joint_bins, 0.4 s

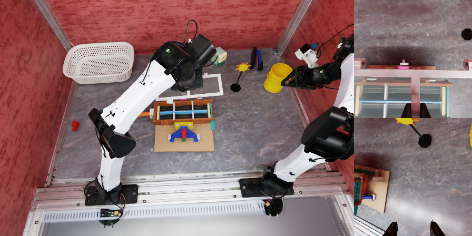R joints -31 96 102 -90 -35 -31, 311 -376 252, 37 44 -82, 12 -90 -43, 32. L joints -51 117 136 -85 -17 -47, 318 -12 271, 47 -11 -88, -3 -99 11, 8. Camera -133 34 831, 49 0 -87, -5 -100 -2

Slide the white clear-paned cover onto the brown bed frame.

128 128 128 128 128 128 95 130 151 133 109 153 133 0
